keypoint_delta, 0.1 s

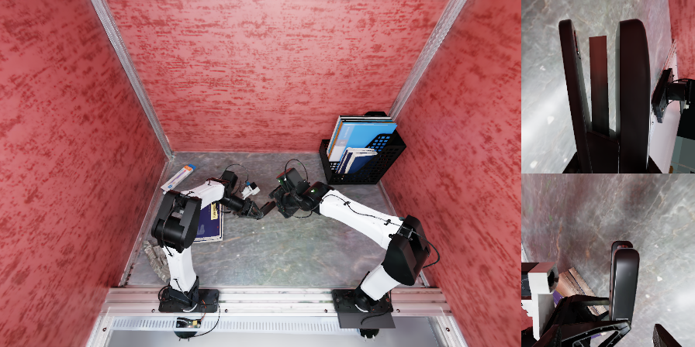R 64 707 429, -41 82 39, 59 57 -58, 60. L -4 782 410, 81 55 -20, 46 -81 -36, 36. Camera 883, 1 78 63, 100 -1 0

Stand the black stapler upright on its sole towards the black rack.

R500507497503505496498499500 L500491508501497509515481505
